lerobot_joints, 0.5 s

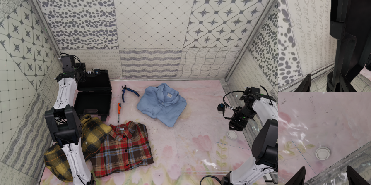R joints -22 99 76 -60 -2 -76, 314 -428 107, 11 -1 -99, 79 -61 10, 73. L joints 12 122 115 -26 10 96, 605 405 245, 84 0 -54, -54 -1 -84, 49. Camera -112 77 893, 64 0 -77, -1 -100 -1
{"right_j1.pos": -22.0, "right_j2.pos": 98.7, "right_j3.pos": 75.9, "right_j4.pos": -60.3, "right_j5.pos": -2.0, "right_j6.pos": -75.5, "right_grip.pos": 78, "left_j1.pos": 11.7, "left_j2.pos": 122.3, "left_j3.pos": 115.2, "left_j4.pos": -25.7, "left_j5.pos": 9.5, "left_j6.pos": 96.4, "left_grip.pos": 53}

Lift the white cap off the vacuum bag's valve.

{"right_j1.pos": -24.7, "right_j2.pos": 102.9, "right_j3.pos": 75.8, "right_j4.pos": -62.4, "right_j5.pos": 0.4, "right_j6.pos": -83.4, "right_grip.pos": 79, "left_j1.pos": 11.7, "left_j2.pos": 122.3, "left_j3.pos": 115.1, "left_j4.pos": -25.7, "left_j5.pos": 9.5, "left_j6.pos": 96.4, "left_grip.pos": 53}
